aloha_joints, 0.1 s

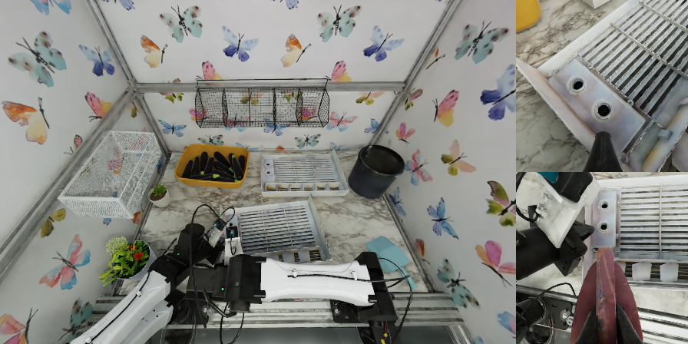R joints 88 114 111 -75 28 76, 99 112 188, 48 16 -87, 16 -98 -9, 17. L joints -24 45 16 -15 11 11, 213 175 71, 56 -46 -69, -63 -77 0, 0. Camera -53 42 802, 63 0 -77, -1 -100 0
[-0.415, 0.793, 0.281, -0.265, 0.192, 0.185, 0.00, 1.527, 1.993, 1.932, -1.311, 0.493, 1.331, 0.18]

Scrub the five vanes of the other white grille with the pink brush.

[-0.406, 0.796, 0.280, -0.294, 0.192, 0.194, 0.00, 1.536, 2.008, 1.895, -1.317, 0.523, 1.344, 0.00]
